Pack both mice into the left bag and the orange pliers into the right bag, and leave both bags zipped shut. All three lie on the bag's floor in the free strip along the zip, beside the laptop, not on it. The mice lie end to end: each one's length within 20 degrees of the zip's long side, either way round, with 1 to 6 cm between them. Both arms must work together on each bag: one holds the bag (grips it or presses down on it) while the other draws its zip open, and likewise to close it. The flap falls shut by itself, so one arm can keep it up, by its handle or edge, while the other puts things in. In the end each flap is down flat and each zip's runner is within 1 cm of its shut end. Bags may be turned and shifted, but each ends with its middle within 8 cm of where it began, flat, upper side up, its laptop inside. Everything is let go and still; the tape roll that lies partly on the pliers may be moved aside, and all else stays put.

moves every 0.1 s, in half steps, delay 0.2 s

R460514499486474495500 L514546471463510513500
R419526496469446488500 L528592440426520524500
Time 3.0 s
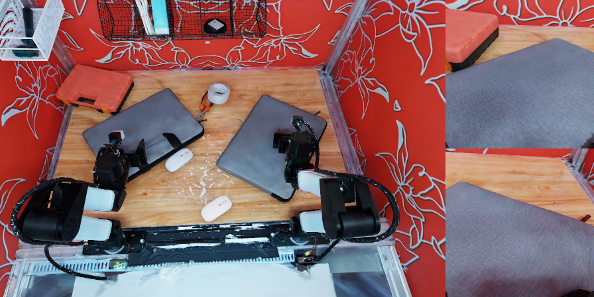C562 R568708383516540590599488488093 L417709371500526597600499501093

R390512506467426486500 L548564438420530532500
R371486516471418486500 L558536446424534536500
R365474520475414488500 L560524445426536536500
R363478516475412486500 L556522442427536538500
R367496512471412486500 L552526438427536540500
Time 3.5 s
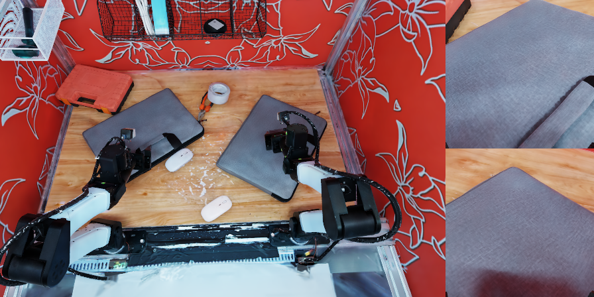C562 R554708385491552585597483520093 L426709367508550586598509485093

R366508504467412484500 L550526438427536540500
R372516500467412484494 L547534436427536540491
R377520497467412484494 L545534434429536539491
R385530492465412487483 L545534434431536539489
R393540486463412487486 L545532436435538539493
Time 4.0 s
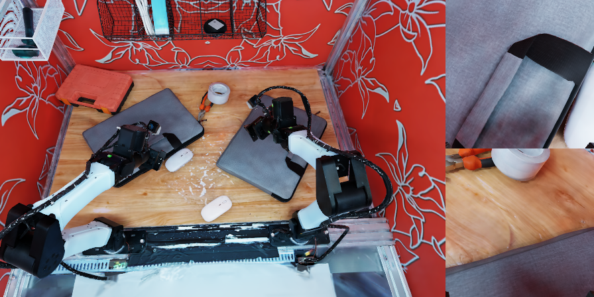C562 R529704393457565563572483567089 L441708361514580558589516456088

R397548484461414487479 L544528449440534535491
R400552479461414487485 L541524455446532532494
R403548489463422489480 L536518467458526525494
R409544493467428492487 L530514474465520519500
R422534502478444496487 L514508475475514514500
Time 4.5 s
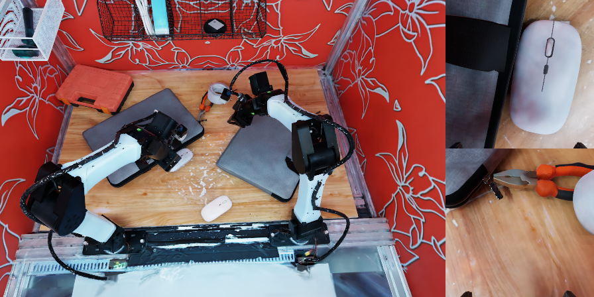C562 R508710401442577525529492595057 L453713357505596526573514433074

R432524509484456499493 L502504478483508509500
R459516491486472501500 L494500478488504505500
R480510477486482501500 L495500480490504505500
R497510460484488499500 L497500484490504503500
R498506468486492501500 L497498484490504503500
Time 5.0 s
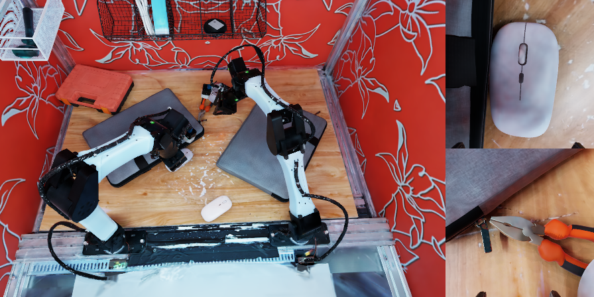C562 R494714411440579506502494600041 L457714356501598518568512428072

R494504476488494503500 L499498488492502503500
R492502479490494503500 L499500492
R493504482492494503500 L500502494
R495506488494496502500 L500504496
R495508492
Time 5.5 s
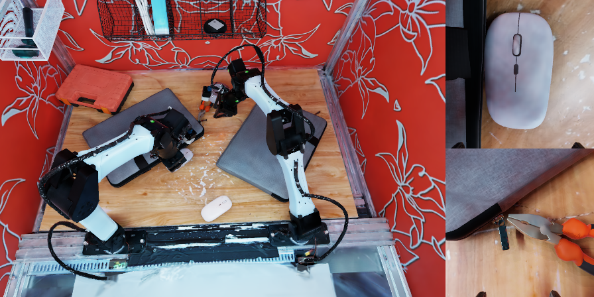C562 R494714408440580501499498600041 L456714354500599515567511427072

R498506496
hold
hold
hold
L500512502504502502500
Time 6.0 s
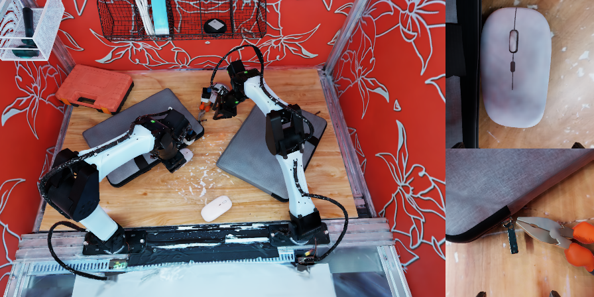C562 R494715406439579498497501600041 L456714354500599513567510426072

L498524500506504504500
L496538498506504504500
L492548497504504506500
L490538501504502506500
L492534505504502504500
L492530507
L492530503
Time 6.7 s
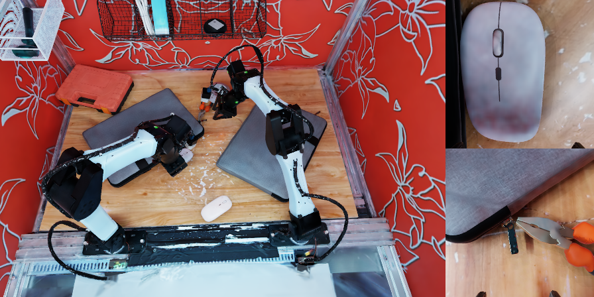C562 R494715406439579498497501600041 L457720353500599514565511425072

L490526501
L492524499498498500500
L494524494494498498500
L493526492492500497500
L497526488487500493500
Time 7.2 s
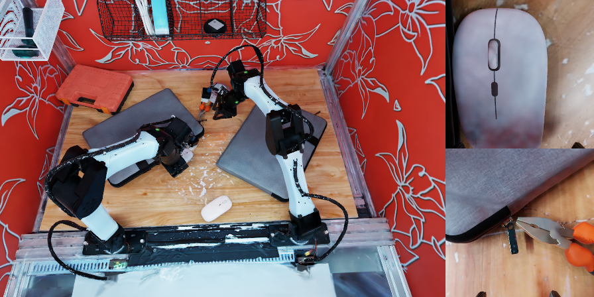C562 R494715406439579498497501600041 L457723353501599515565511425072

L497522486487500491500
L495520488489498493500
L493520488490498495500
L493520488490500495495
L495520488492500497495
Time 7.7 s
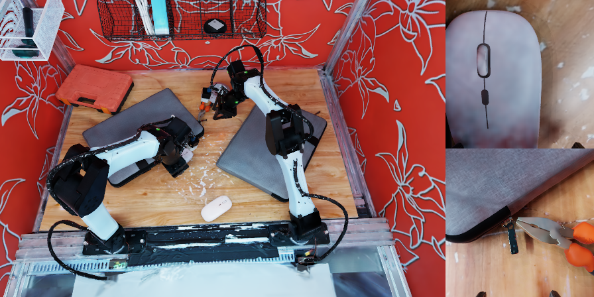C562 R494715406439579498497501600041 L458724353503599512565508424072

L495520486492500497492
L497520484492500497492
L497520484490500497492
L499520482490500497492
L499522480490500497492
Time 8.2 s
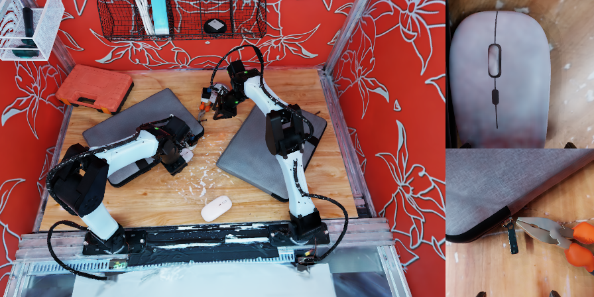C562 R494715406439579498497501600041 L457724354503599513565508425061

L501522480490500497492
L501522480490500497492
L499522480490500497493
L498522478488502497495
L500522476488502497500
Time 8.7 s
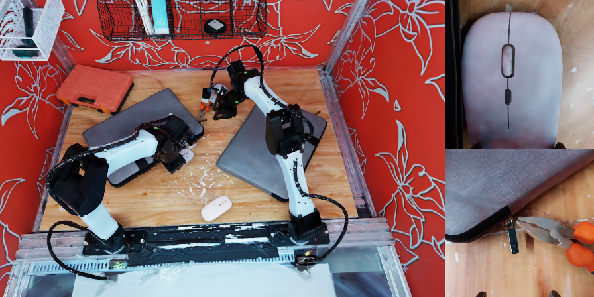C562 R494716406439579497497501600041 L457724355504599514566508425048

L500520476488502497500
L500520476488502497500
L500522476488502497500
L500520476488502497500
L500520476488502497500
L500520476488502497500
L500522476488502497500
L500520476488502497500
L500520476488502497500
L502520476488502497500
L502522476488502497500
L500520476488502497500
L500520476488502497500
L500520476488502497500
L502520476488502497500
L504516476492502501500
L508510475494502502500
L519510460494502502500
L530510446494502502500
L537510431492502501500
L535510425490498501500
L528512424490496501500
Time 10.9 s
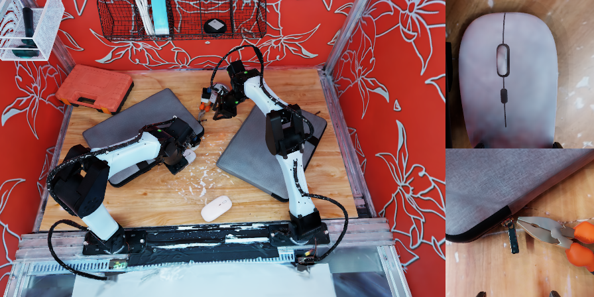C562 R494716406439579497497501600041 L461724353503599516565510424045

L525512426488496503500
L513512435488496503500
L510512443488496503500
L504510452490494503500
L503508456492496503500
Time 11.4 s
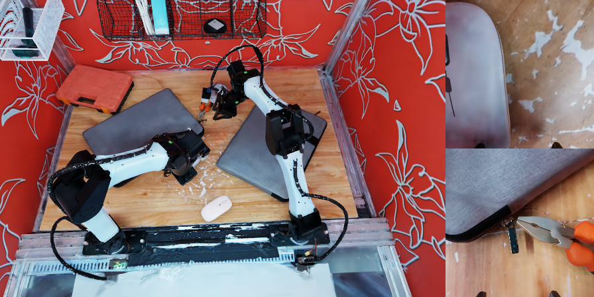C562 R494716406439579497497501600041 L468724344504599515564509423045

L499506466494494504500
L497498484500494504500
L499494492504494502500
L499494492506494504500
L501494490506496504500
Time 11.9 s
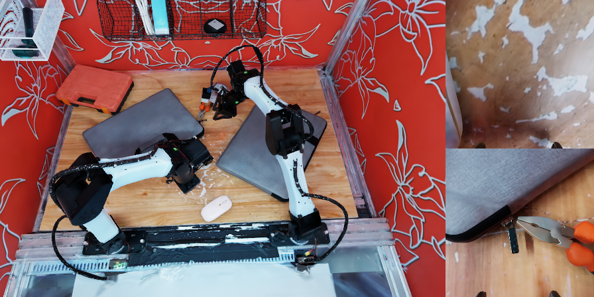C562 R494716406439579497497501600041 L471726336505599509564504423045

L500492496506496504500
L494492502506496504500
L491492509506494504500
L491492509506496504500
L491492509506496504500
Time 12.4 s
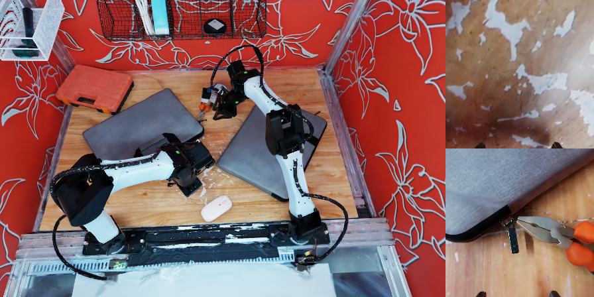C562 R494716406439579497497501600041 L472726334505600509564504423045

L491492509506496504500
L491492509506496504500
L493492509506498502500
L494492506506498502500
L496492504
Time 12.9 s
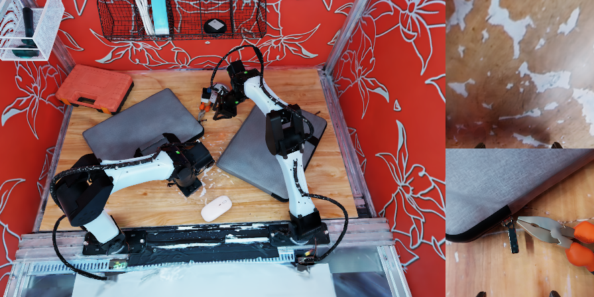C562 R494716406439579497497501600041 L472726334504600509565504424045

L498494504
L500494502
hold
hold
hold
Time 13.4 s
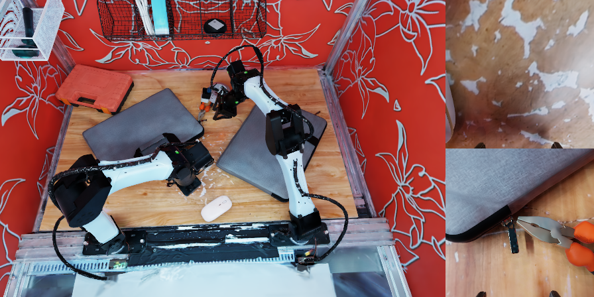C562 R494716406439579497497501600041 L471725335503599511565507425045

hold
L492474495494504500509
L485450491490506501509
L489428519492504495517
L498416554497504486513
L494436587499498484516
L487460595495496488510
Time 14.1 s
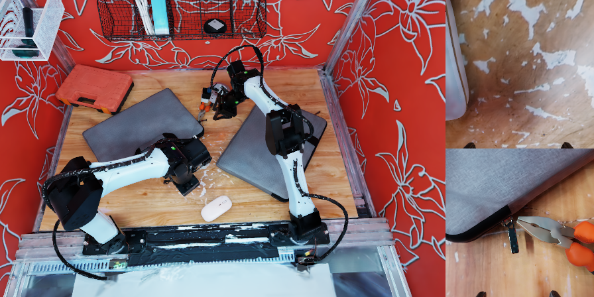C562 R494716406439579497497501600041 L469719336503600510565506424061

L488482583493496492509
L493498571494498494505
L501506538494502496500
L507504520494506496500
L513502509496506496500
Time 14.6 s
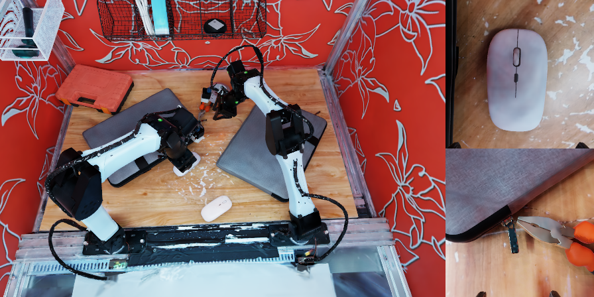C562 R494716406439579497497501600041 L465711353508599512571503430077

L513504507496504496500
L513506507496504496500
L513506507496504496500
L511504507
L506502506
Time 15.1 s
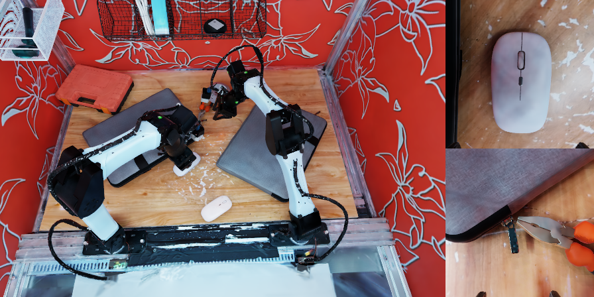C562 R494716406439579497497501600041 L466711354508599510570502428077

L502500504
hold
hold
hold
hold
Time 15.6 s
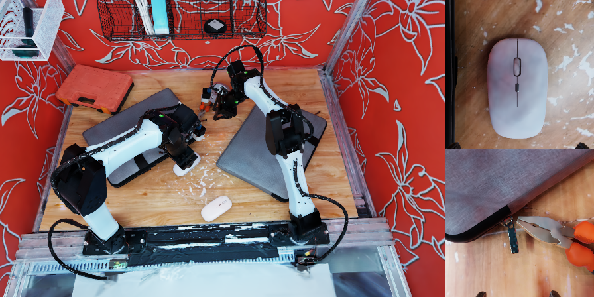C562 R494716406439579497497501600041 L467711354509599509569500427077

L509518513504500498500
L516534527508500493500
L516556525506500496500
L509570515
L502572502498500500500
L500564496
L500548496498500502500
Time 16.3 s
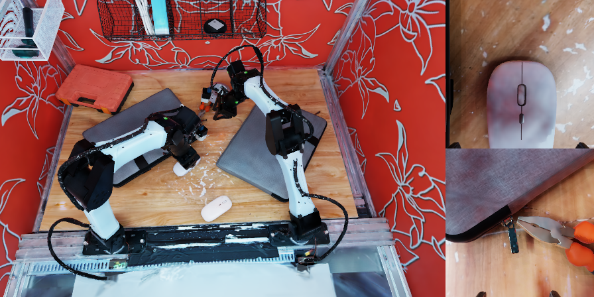C562 R494716406439579497497501600041 L468719357511599510569500428077

L498540494
L498528494
L495520492
L495514492
L495512490
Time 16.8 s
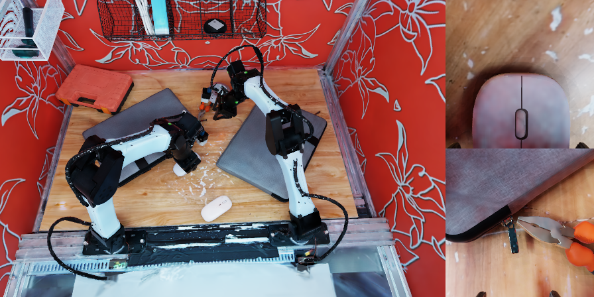C562 R494716406439579497497501600041 L469726358510599509569500428077

L493512490498500502495
L493512488496500502495
L493510490496500502492
L498506494498500502492
L498504496498500502492
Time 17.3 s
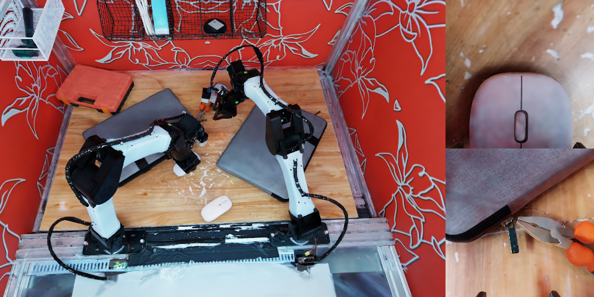C562 R494716406439579497497501600041 L468727357510599509569500428072

L498504496500500502492
L500502498500500500492
L500500498500500500492
L502498502500500500492
L502496502502500500492
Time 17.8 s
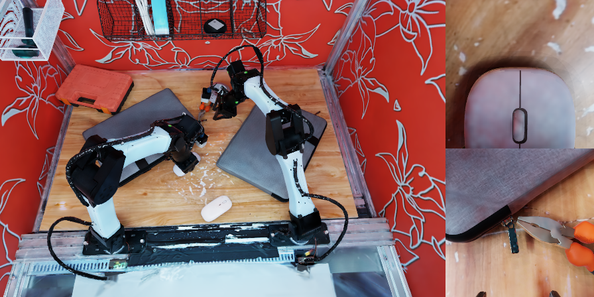C562 R494716406439579497497501600041 L468728356509599508569499428058

L502496502502500500495
L502496504502498500495
L500496504502498500506
L500496504
L500498502
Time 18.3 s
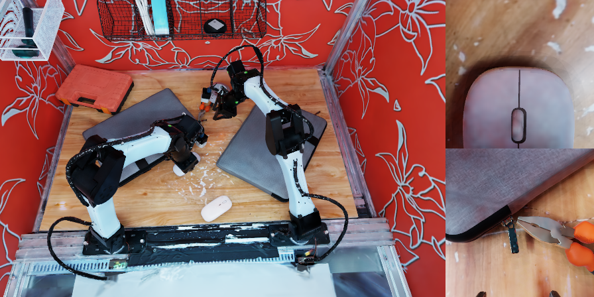C562 R494716406439579497497501600041 L468728356509599508569499428057

hold
hold
hold
hold
hold
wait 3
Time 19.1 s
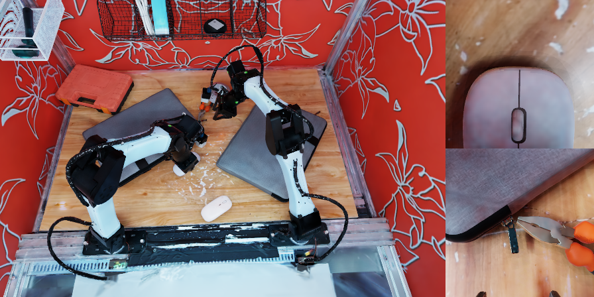C562 R494716406439579497497501600041 L468728356509599508570499428057

hold
L508484493500496500500
L513470485500488500500
L537468459502494498500
L562466439504500496500
L558480438504504496500
L538500445500502498500
L511516463
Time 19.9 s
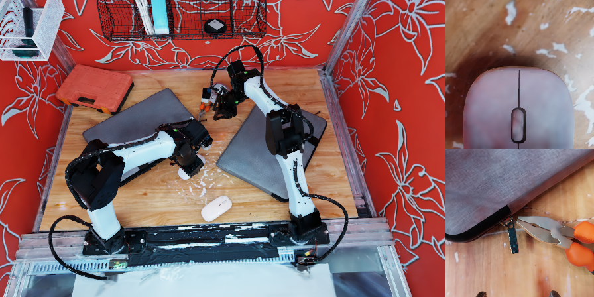C562 R494716406439579497497501600041 L475725350510599510570500428057

L498520478496496504500
L499510492
L500504498
L491506491496502504516
L483506483495502508516
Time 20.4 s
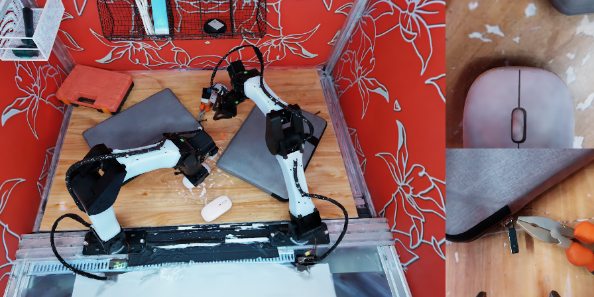C562 R494716406439579497497501600041 L478727344510599508569499428057

L478482478493506509510
L476458476495510508500
L479424486500518502500
L484396501506524494500
L462400527507526491496
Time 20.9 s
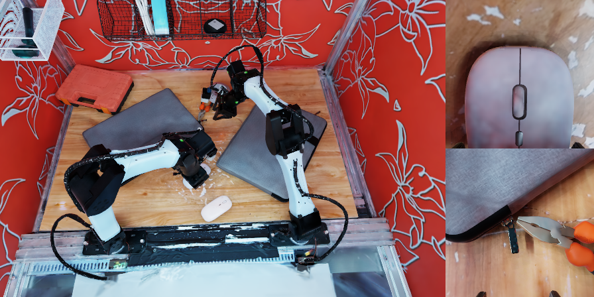C562 R494716406439579497497501600041 L476725342508599506569499427072

L433420541506524494500
L396446556500520498492
L382456561498520498494
L382456565500520496492
L387450569502522494493
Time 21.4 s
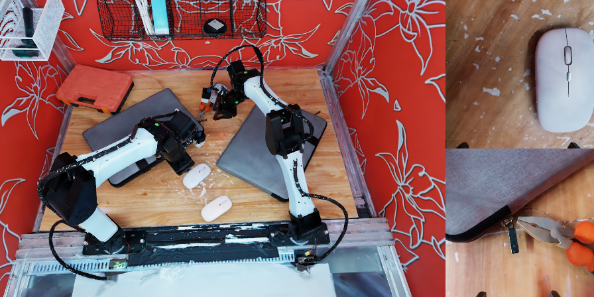C562 R494716406439579497497501600041 L464711351513599511563501422065

L397450568503520492492
L405452567503516492494
L424470554500512494494
L441484542496508494500
L473496518494510494500
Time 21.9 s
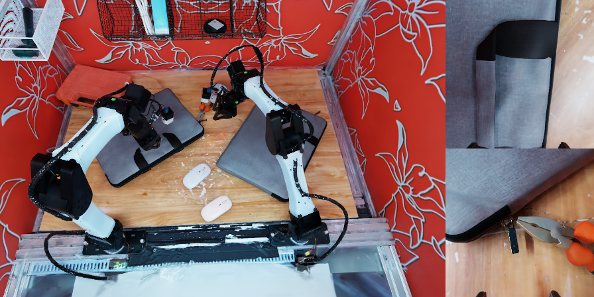C562 R494716406439579497497501600041 L439701368514598517562504422053

L494498504494510494500
L508500495494510494500
L510500495494506494500
L508500497496504494500
L508500497496504494500
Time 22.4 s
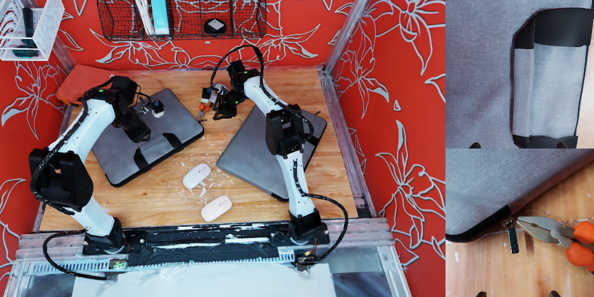C562 R494716406439579497497501600041 L432700372514598516561504421051

L506500498496504496500
L504500500
hold
hold
hold
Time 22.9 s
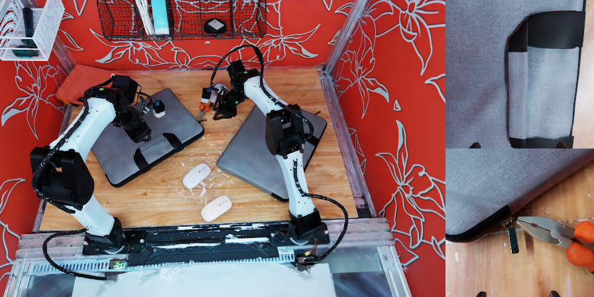C562 R494716406439579497497501600041 L433700372517598514559502419051

hold
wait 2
R490498503502502500491 L501522518508500499500
R480498503504502500491 L505544534514500499500
R468510500504502500491 L506572530510500499500
R460524495502500500495 L505590520502502500500
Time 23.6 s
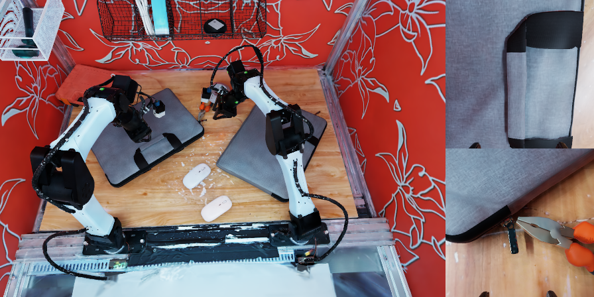C562 R493716406439579498497501600035 L434701373517597515559502419051

R460538495 L507582512498502500500
R466550495 L509570507
R474558498496502496500 L508548503500502500500
R480564499494504496500 L510538499
R486562501494504496500 L508524497
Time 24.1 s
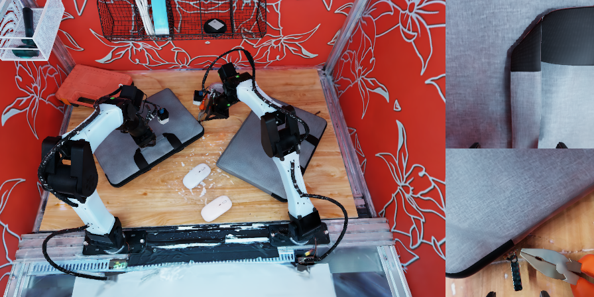C562 R486717405438579499496498600028 L434715375517598514559501419051

R490564499492502495500 L506520494
R498560496492502495500 L506514494
R500554496492502495500 L506514494
R502546498492502495500 L505514492
R502544498492502495500 L505514492
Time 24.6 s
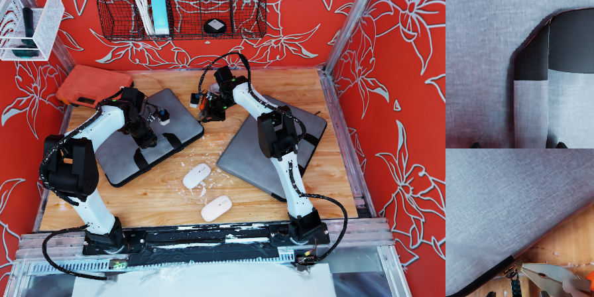C562 R483720404438578499496498600028 L434717376517597515559502419051

R502544498492502495500 L503512492
R502544498492502495500 L504508494
R502536498494502496472 L504506496498500500460
R500520500498502498472 L504504496498500500460
R498502502500500500489 L496504504502498502468
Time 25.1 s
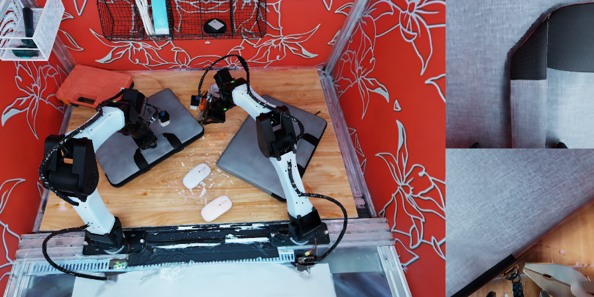C562 R483724404439579497496501600019 L435718375518597513558500419042

R498500502500500500493 L494504502500498502483
R498500502500500500493 L494504502500500502483
R498500502500500500493 L494504502500500502483
L494502502
L496504502
L496504502
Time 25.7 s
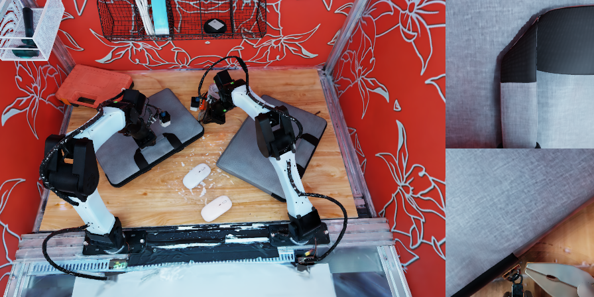C562 R483726404440580497497501600008 L435718374518597513559500419018

L496502502
L496504500
L498502500
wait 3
R507500489500506500493
R514500477502512500493
R525500462500518500493
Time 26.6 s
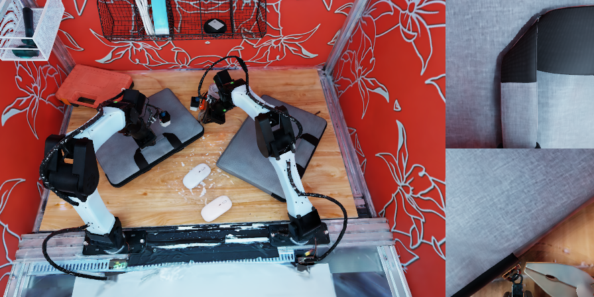C562 R483726404440580497497501600008 L435718375518597513559500419018

R534496451500522500493
R538496443500526498493
R538496439500532498493
R532496441500536498493
R526496444502540498493
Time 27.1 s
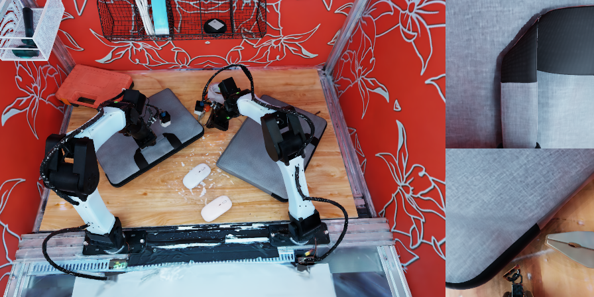C562 R488726398439579507512500599008 L435719375518597513559500419018

R516496445504544498493
R510496447504546498493
R497496454506548500493
R489498461506552498493
R481498465508544499493
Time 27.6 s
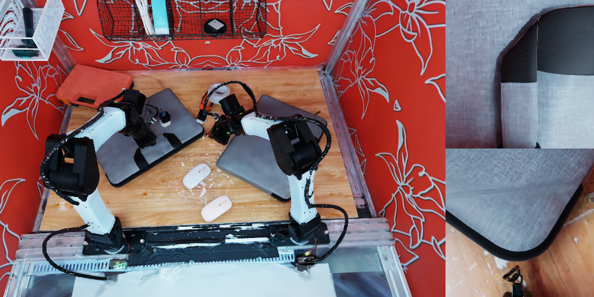C562 R489726387443579522536500593008 L435719375518597513559500419018

R478498470510536501493
R474498472514528503493
R470498470516524503493
R461500463518522505493
R455500459520522505493
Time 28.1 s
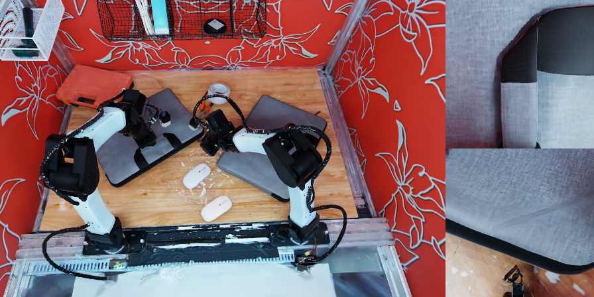C562 R481726378448578535556499583008 L435719375518597513559500419018

R451500456522516502493
R448502452524510502493
R463502465520504501493
R461502465522500500493
R455502459522496498493
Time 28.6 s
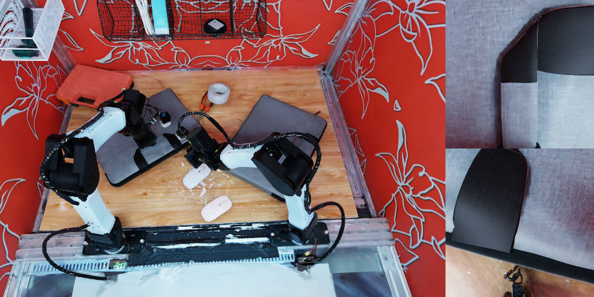C562 R469726369449572547565496576008 L435719374518597513557500418018

R461504465520494499493
R453502457522490498493
R446502452522488498493
R455502459520488497493
R446502452514486497493
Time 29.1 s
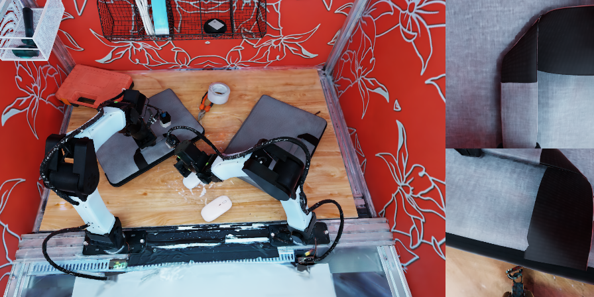C562 R460726363447566553566492575008 L435719374518597513557500418018

R442502446508482495492
R448502452506482496492
R442502448504480496492
R435502441500478496492
R444502448498480496492
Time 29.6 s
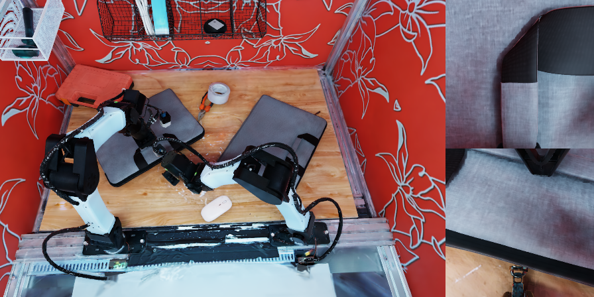C562 R450726356445564554564491576008 L435719374518598513557500418018

R440502442494478496492
R437504438492478499492
R448504448492480499492
R444502444492476497492
R446502444490474497492
